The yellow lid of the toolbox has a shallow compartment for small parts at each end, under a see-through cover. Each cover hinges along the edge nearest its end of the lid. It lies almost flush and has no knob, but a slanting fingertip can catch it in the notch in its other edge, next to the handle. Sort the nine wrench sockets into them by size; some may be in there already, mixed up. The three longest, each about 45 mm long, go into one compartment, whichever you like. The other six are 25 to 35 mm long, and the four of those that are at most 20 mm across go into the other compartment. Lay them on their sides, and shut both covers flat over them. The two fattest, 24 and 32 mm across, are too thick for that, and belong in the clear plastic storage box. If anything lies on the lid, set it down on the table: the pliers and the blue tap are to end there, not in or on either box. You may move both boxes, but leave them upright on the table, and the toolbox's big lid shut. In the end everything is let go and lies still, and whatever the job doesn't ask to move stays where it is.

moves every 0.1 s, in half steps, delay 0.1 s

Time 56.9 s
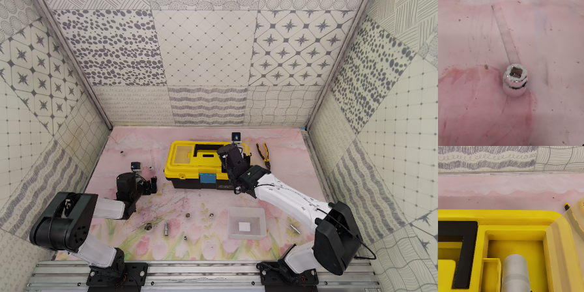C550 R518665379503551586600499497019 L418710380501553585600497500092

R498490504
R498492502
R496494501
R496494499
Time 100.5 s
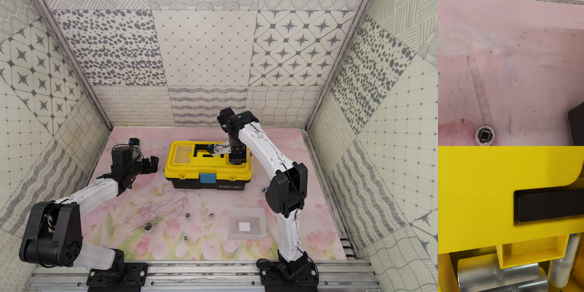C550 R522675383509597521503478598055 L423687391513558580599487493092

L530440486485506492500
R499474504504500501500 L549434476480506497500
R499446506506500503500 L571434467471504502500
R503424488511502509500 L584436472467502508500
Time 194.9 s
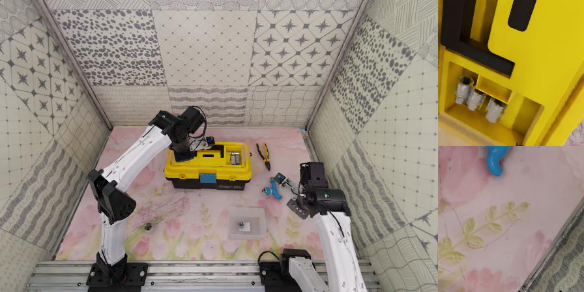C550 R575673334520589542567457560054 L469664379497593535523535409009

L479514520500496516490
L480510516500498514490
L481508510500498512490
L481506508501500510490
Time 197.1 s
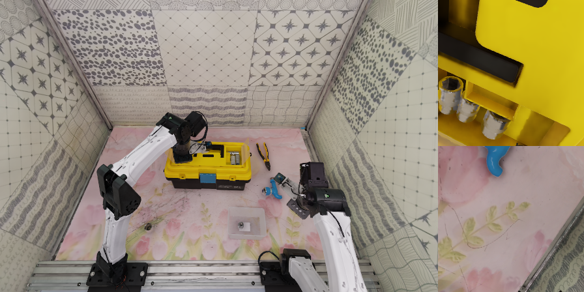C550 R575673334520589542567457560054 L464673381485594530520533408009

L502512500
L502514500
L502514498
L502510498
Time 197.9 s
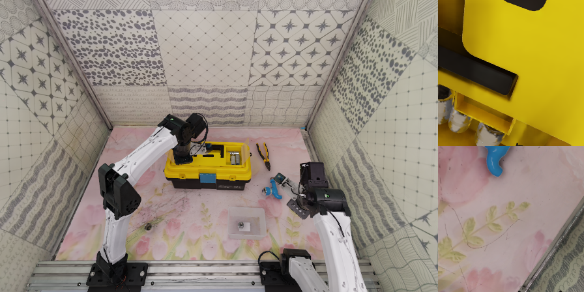C550 R575673334520589542567457560054 L464675382484594529520532407009

hold
hold
hold
L500496498
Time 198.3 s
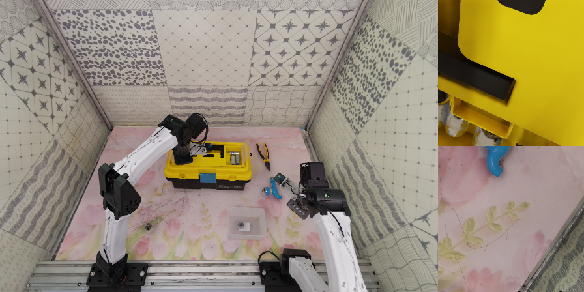C550 R575673334520589542567457560054 L464676381485595529520531407009

L500496498
L500494500
L500494500
L500494500
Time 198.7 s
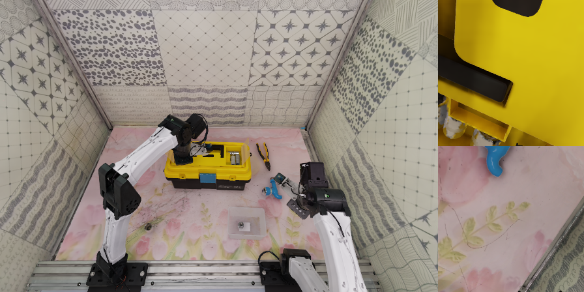C550 R575673334520589542567457560054 L464676381485595528520531407009

L500494500
L500494500
L500494500
L500494500
L500494500
L500494500
L500494500
L500494500
L500496500
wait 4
L500498500498500500514
L500498500498500500509
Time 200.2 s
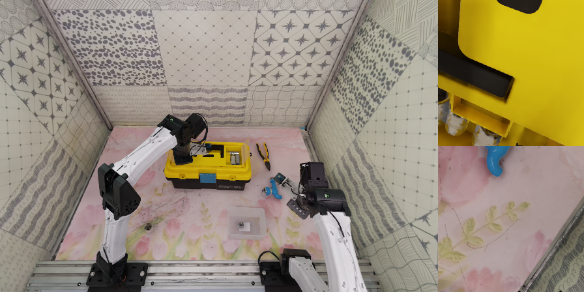C550 R575673334520589542567457560054 L464675381485595529520531407010

L500500500498500500507
L498506498
L498510498
L498508498
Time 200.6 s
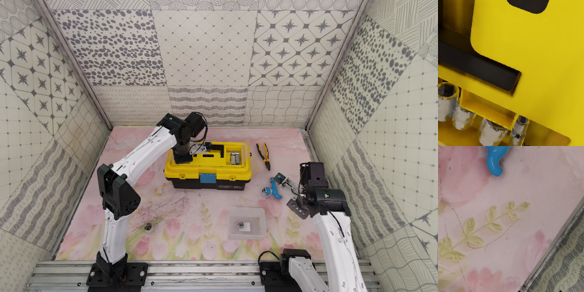C550 R575673334520589542567457560054 L464674382486594530521532408018

L500480502502500500500
L503452506506500499500
L494446481503508492500
L482464451495516491500
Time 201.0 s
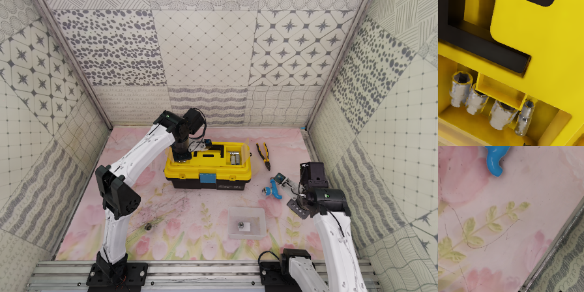C550 R575673334520589542567457560054 L464668382488594533521535409018

L471488426485522494500
L468488421487526488537
L469492426490526483537
L467504423488526482520
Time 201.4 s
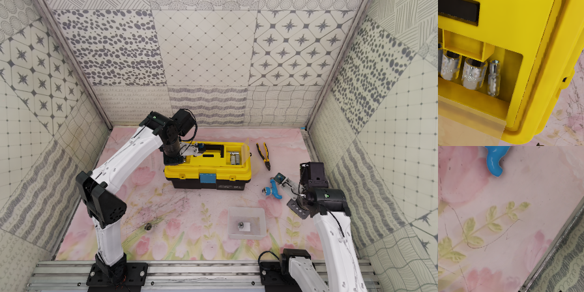C550 R575673334520589542567457560054 L458665371493596527514528405045

L486506454492520485500
L484518464492516485500
L474532466488514482500
L455542454484514482500
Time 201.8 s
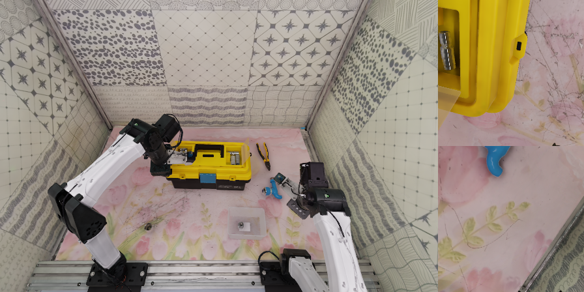C550 R575673334520589542567457560054 L452666361502598521507521402055

L472524468490512483500
L475522473492510481500
L471530474491506477500
L452546466487504476500
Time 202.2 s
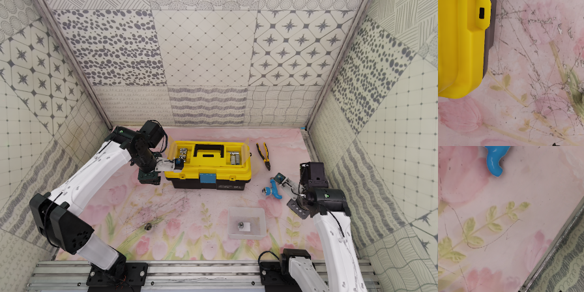C550 R575673334520589542567457560054 L444670355509599514506513401055

L467532476490504481500
L477530471495506479500
L478536465495504475500
L466548451491502473500
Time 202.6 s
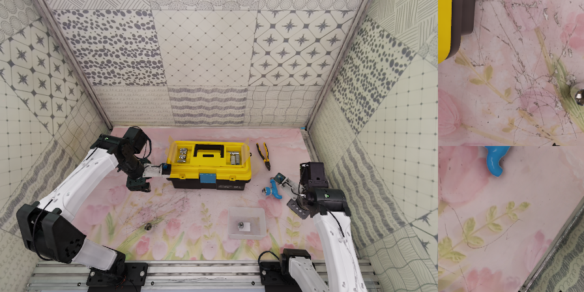C550 R575673334520589542567457560054 L435676351516598508509506401055

L476532467495502477500
L490532466499504476500
L493540457501504474500
L487552440498502471500
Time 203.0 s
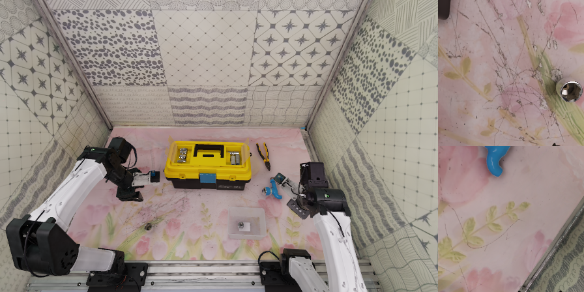C550 R575673334520589542567457560054 L428682344525597505513502401055

L493536457499502478500
L503536460503504476500
L507540459505504476500
L504546450503502476500
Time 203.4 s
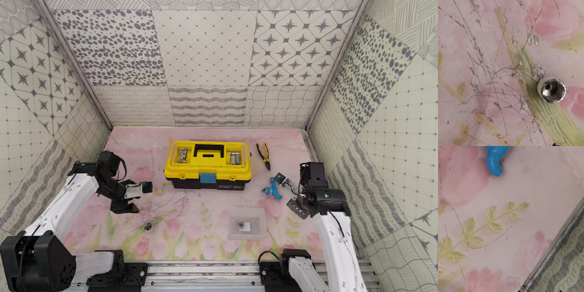C550 R575673334520589542567457560054 L425689336534594505516500401055

L508536457503504478500
L512530469505504480500
L515526474504504482500
L515524476504504484500
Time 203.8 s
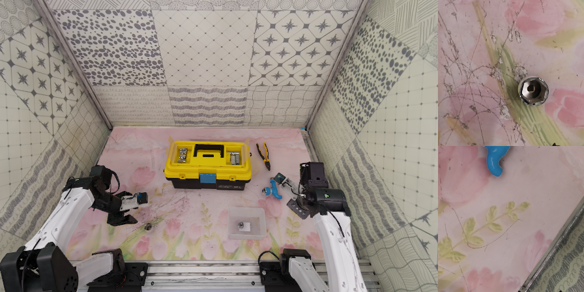C550 R575673334520589542567457560054 L424695329541591507517500401055

L515518480502504486500
L514516482502502486500
L514512488502502488500
L514514486500502488500
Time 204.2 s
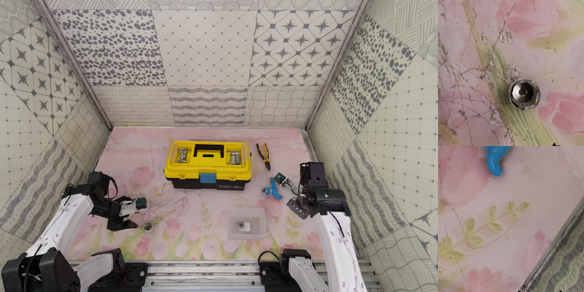C550 R575673334520589542567457560054 L424697327544589508517501401055

L514514486500502488500
L514516482500500488500
L514514484499500490500
L514508488499502490500
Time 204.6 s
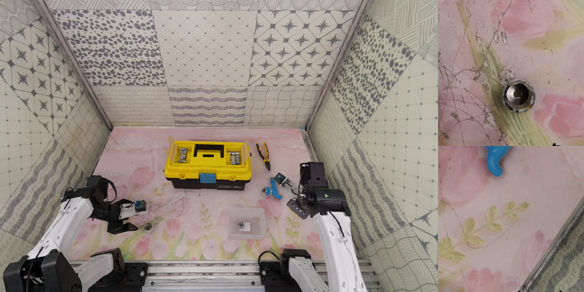C550 R575673334520589542567457560054 L424699325546588509517501402055

L513506492499502492500
L513506494499502492500
L513506494497502492500
L513506492497502492500
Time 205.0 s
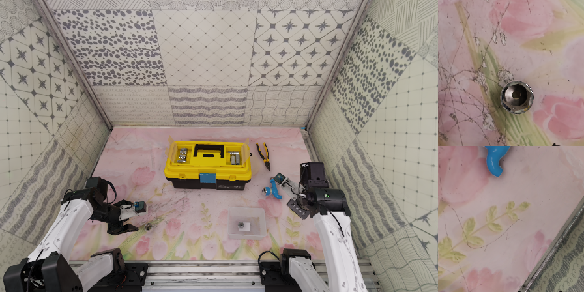C550 R575673334520589542567457560054 L424699325546588510517502402055

L511506491497502492500
L509504493497500494500
L506502497
L504500499
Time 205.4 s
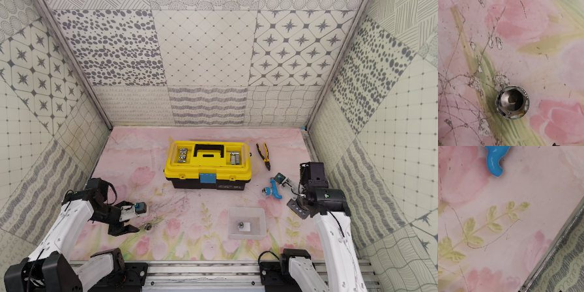C550 R575673334520589542567457560054 L425700324549587509517501401055

hold
hold
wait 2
L508516501
L516530502
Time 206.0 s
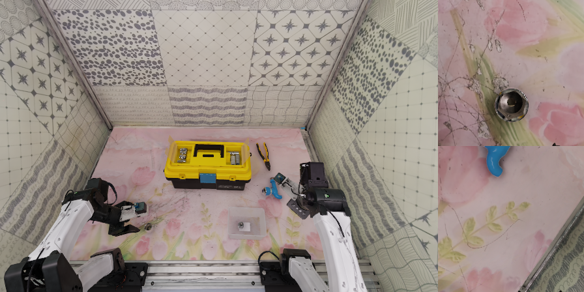C550 R575673334520589542567457560054 L426700324549586509517501401055

L522540505
L521538511
L514526518506496501500
L510520519506496501500
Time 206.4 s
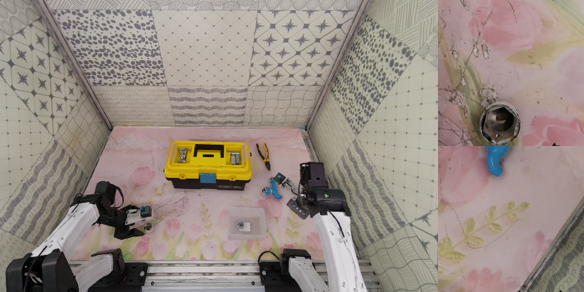C550 R575673334520589542567457560054 L429706322550586506515498401055

L510518519506496501500
L510518515
L510516513
L508514513
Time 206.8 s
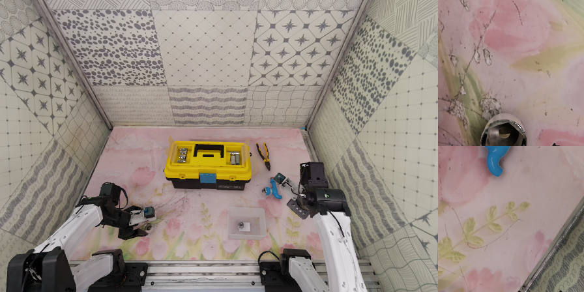C550 R575673334520589542567457560054 L431710323550586507516499401055

L508514513
L507512511
L507510511
L505508511
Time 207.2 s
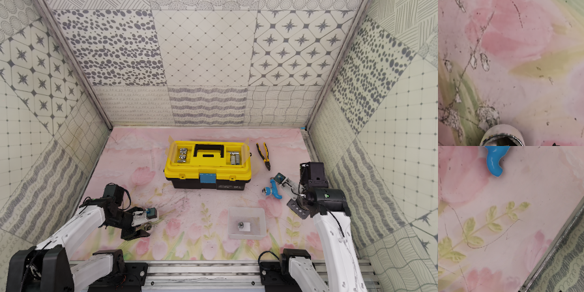C550 R575673334520589542567457560054 L432712323550586507516499401055

L503504510
L501502508
L499500508
L499500506
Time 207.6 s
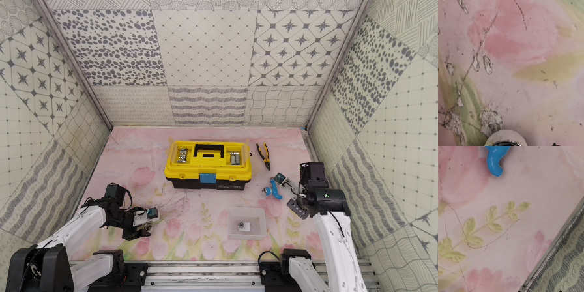C550 R575673334520589542567457560054 L433713324550586508517499401055

L499500506
L499500504
hold
hold
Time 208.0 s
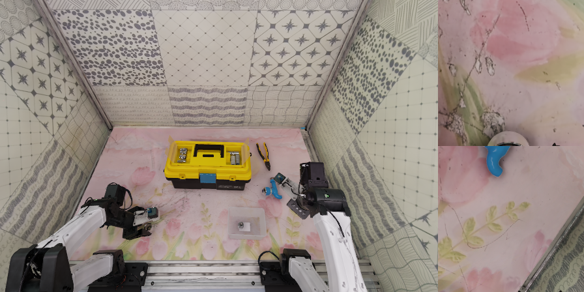C550 R575673334520589542567457560054 L433713325550586508517500401055

hold
L498500502502500502460
L498500502502500502460
L498500502500500502463
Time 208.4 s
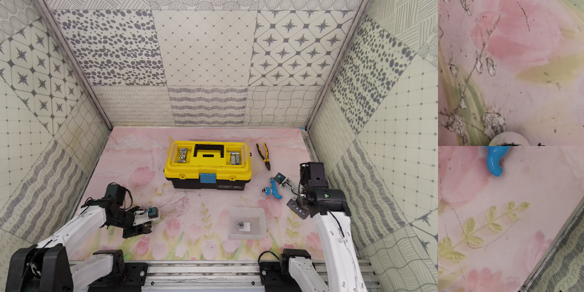C550 R575673334520589542567457560054 L433713325550586509517500401034

L498500502500500502469
L498500500500500502469
L498500502500500502469
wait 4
L498490502
L498478502
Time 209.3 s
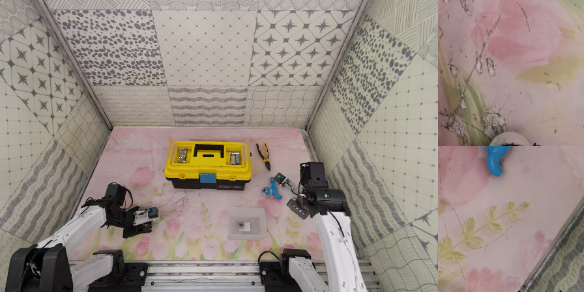C550 R575673334520589542567457560054 L433713325550586509517500401031

L498468502
L504458501
L506456499
L506456497
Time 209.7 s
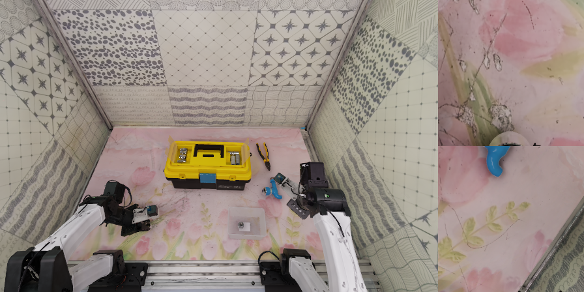C550 R575673334520589542567457560054 L432709326547588509517501401031

L514462498499502496490
L522466499499504496490
L534476500501508496490
L540486503500508498490
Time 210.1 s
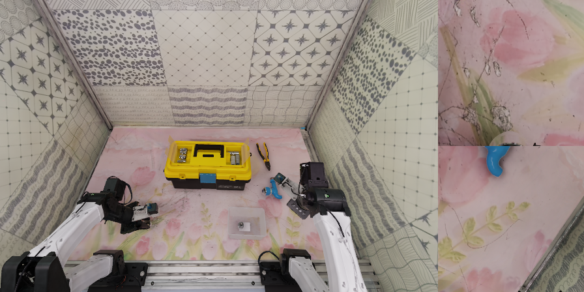C550 R575673334520589542567457560054 L434705326547588507514501401031

L560490502500514500490
L576490502502520502490
L570488507504514501490
L568478503506512501490
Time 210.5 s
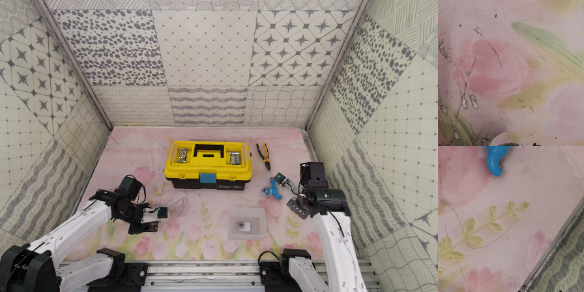C550 R575673334520589542567457560054 L443705322544590498500498400031

L569468495508514501490
L578462488508520503490
L579458484508518501490
L577456484506514501490
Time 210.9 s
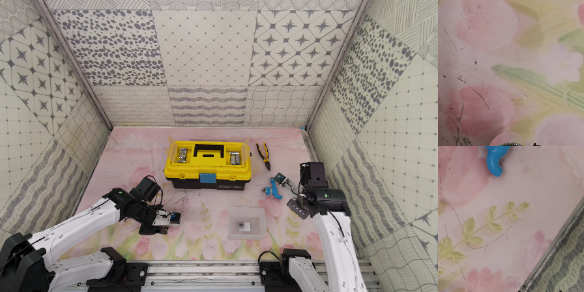C550 R575673334520589542567457560054 L454702319540591495486501401031

L575454481506514501490
L554464489504506499490
L555466495502502498490
L561464500501500496490
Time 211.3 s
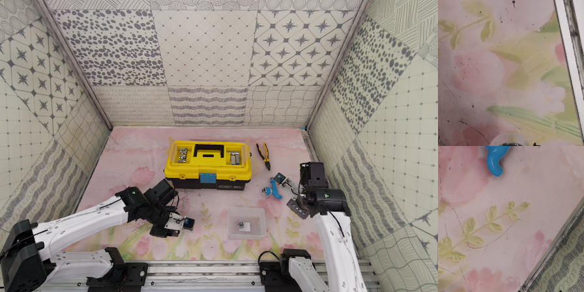C550 R575673334520589542567457560054 L465696315538592494476503403031

L580456502503502494490
L566462502503502492490
L566466506501498492490
L573468511499496490490
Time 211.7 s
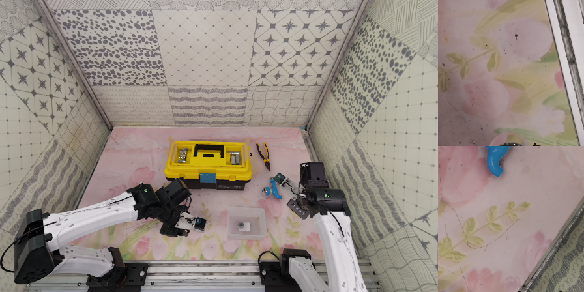C550 R575673334520589542567457560054 L474692315537593493473504404031

L591464514499498490490
L571470511500498488490
L573472515500496488490
L578474518500496488490
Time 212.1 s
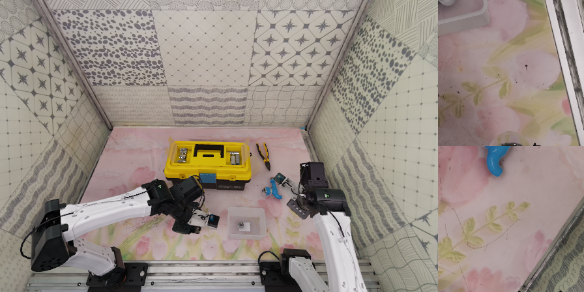C550 R575673334520589542567457560054 L484689316538592493473504404031

L598472521500496486490
L577476516500496486490
L576480518498496486490
L582482522498494486490
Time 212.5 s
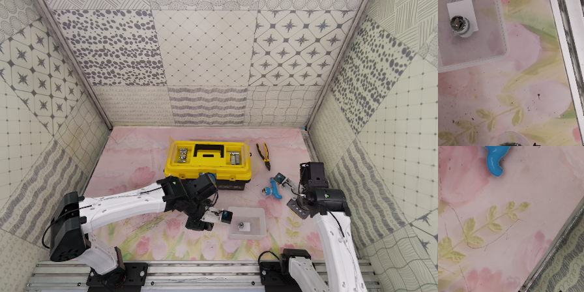C550 R575673334520589542567457560054 L495688318539592493475503403031

L601482527498494484490
L578484518498496486490
L579488516498496484490
L585490517496496483490
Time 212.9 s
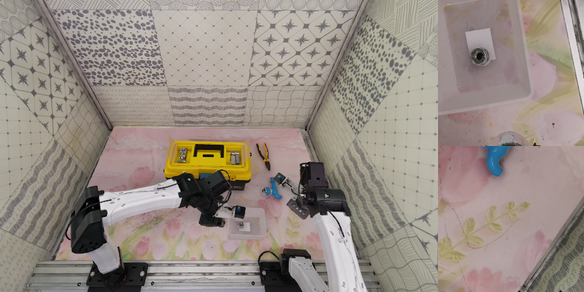C550 R575673334520589542567457560054 L506688321541591493477503403031

L604494519496496481490
L585492515496498483490
L583496511496498483490
L585498511494496483490
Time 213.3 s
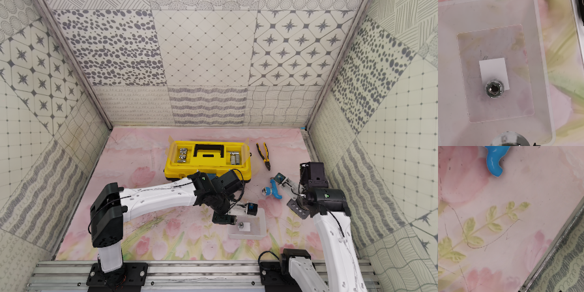C550 R575673334520589542567457560054 L517690324543590493479502402031

L597504510494496481490
L592514508494498481490
L582516504494498483490
L568526505494498483490
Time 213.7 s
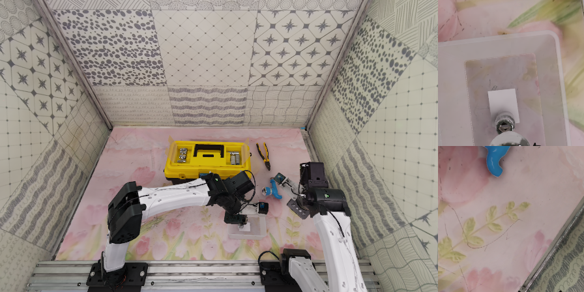C550 R575673334520589542567457560054 L527695325545589493482501402031

L558532505496500481490
L544522502496500483490
L532528500496502485490
L525532497496502487490
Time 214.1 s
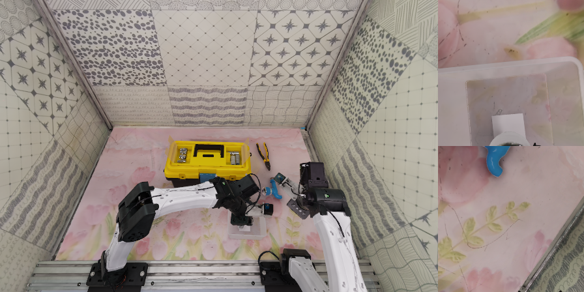C550 R575673334520589542567457560054 L532700326547588493484502401031

L521536497495504489490
L519534496495504489490
L521526497497504490490
L518514498497502490490
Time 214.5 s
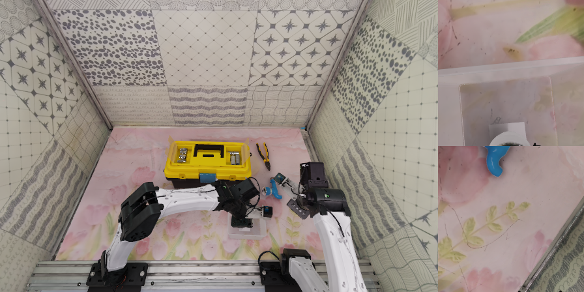C550 R575673334520589542567457560054 L533706326548588493484501401031

L518512498497502490490
L516514498497502490490
L515520496497504492490
L515522496497504492490
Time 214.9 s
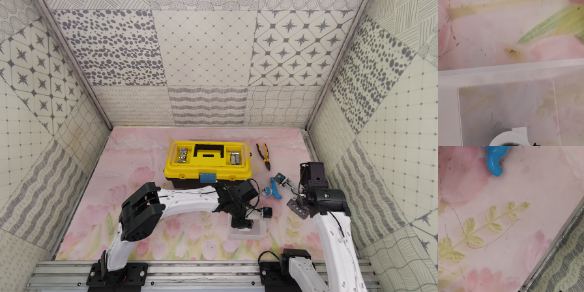C550 R575673334520589542567457560054 L533707326549587493484502401031

L515518496497504492490
L515512496497504492490
L515506496497504492490
L516502498497504492490
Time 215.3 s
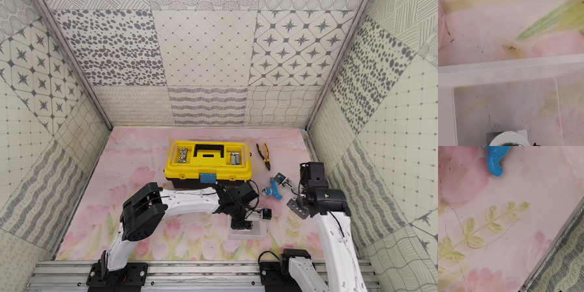C550 R575673334520589542567457560054 L533710326548587493484501401031

L515502496497504492490
L515502496497504492490
L512502498497502492490
L508502497497502494490
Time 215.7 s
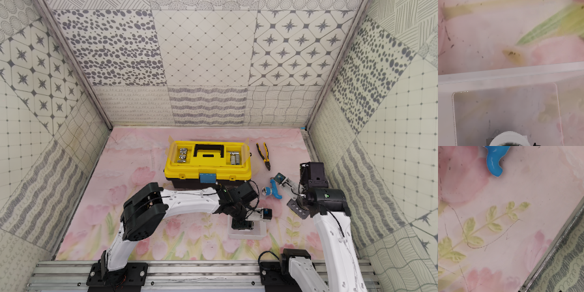C550 R575673334520589542567457560054 L534710326550586492483501401031

L504502499
hold
hold
hold
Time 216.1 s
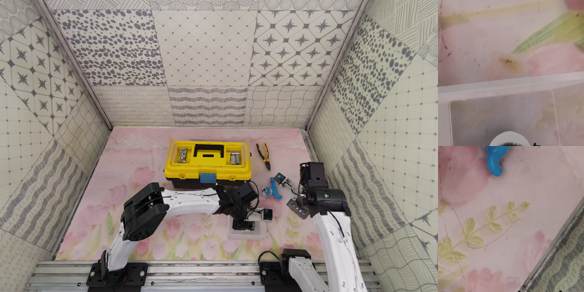C550 R575673334520589542567457560054 L536710325552585491482500402031

hold
hold
R488488519497494506460 L498500502500500502514
R475478537493490511460 L498498500500500502513
R465468552490486515465 L498498500500500502512
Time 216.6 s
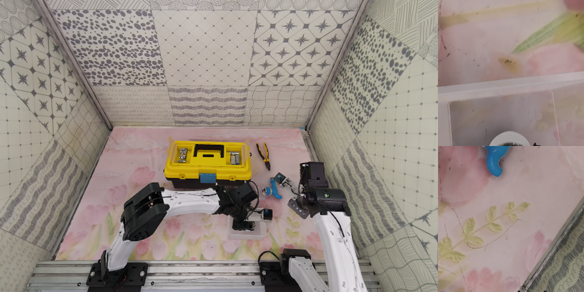C550 R575672335519589541568457560025 L536710325552585491482500402037

R456468559490484519485
R453474551490484519500
R452472546492486519500 L498498500
R452474542492486519500 L500466502
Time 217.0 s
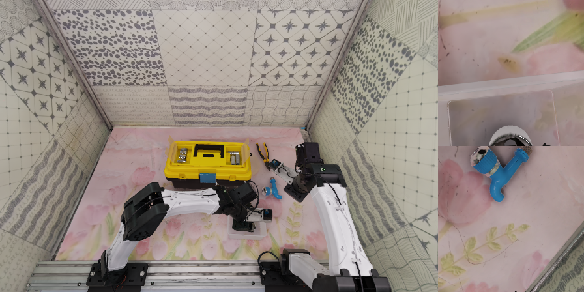C550 R570668345510592537566466567000 L535710325552585491482500402043

R452478542490488519500 L502436502
R465488524492492515500 L504438502
R467488520492492513500 L489430511
R470490516494494513500 L470424516501498504500
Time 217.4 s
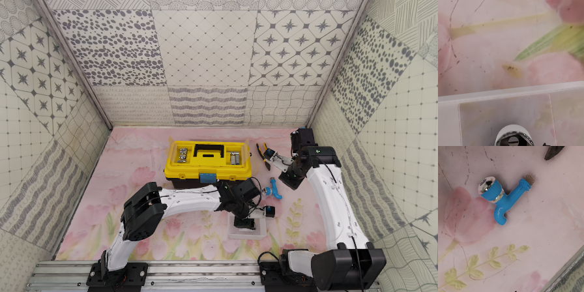C550 R565665352502594534564473572000 L536705326551585490482500402043

R467486524494494513500 L465408522
R467490524494494513500 L453402540506498501500
R467490522493494511500 L437412550506498501500
R469488522495494511500 L424430555505498505500
